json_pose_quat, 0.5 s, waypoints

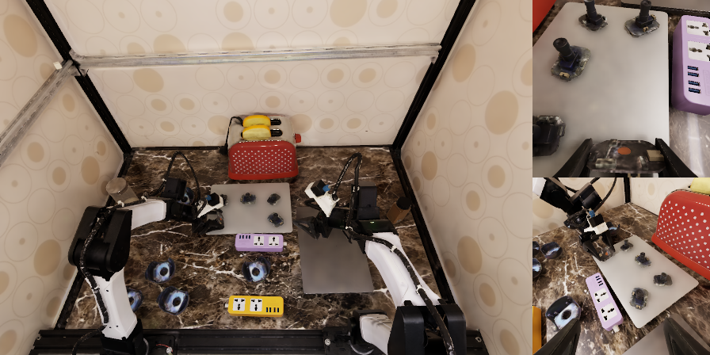R 302 -173 197, 46 79 -40, 83 -54 -13, 76. L 385 100 35, 11 -78 -62, -99 -15 1, 57. Camera -110 -72 903, 61 0 -79, -4 -100 -3
{"right": {"position": [0.302, -0.173, 0.197], "rotation": [0.308, -0.753, -0.366, -0.453], "gripper": 0.076}, "left": {"position": [0.385, 0.100, 0.035], "rotation": [0.288, 0.684, -0.586, 0.326], "gripper": 0.057}}

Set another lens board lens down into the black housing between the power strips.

{"right": {"position": [0.300, -0.113, 0.185], "rotation": [0.406, -0.814, -0.325, -0.261], "gripper": 0.075}, "left": {"position": [0.366, 0.083, 0.082], "rotation": [0.245, 0.678, -0.573, 0.390], "gripper": 0.046}}
